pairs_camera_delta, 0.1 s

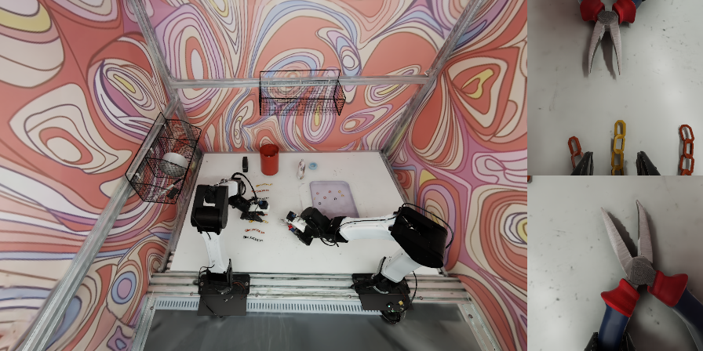R 150 258 893, -46 29 84, 52 -68 52, 17. L -11 199 934, 70 58 42, -26 76 -60, 31. Camera 880, -4 -63 -78

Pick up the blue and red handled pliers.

R: position x=-4 y=-17 z=-16 rotation rx=+2.1 ry=-2.4 rz=+1.8 grip=-14 | L: position x=+0 y=+0 z=+0 rotation rx=+0.0 ry=+0.0 rz=+0.1 grip=-1
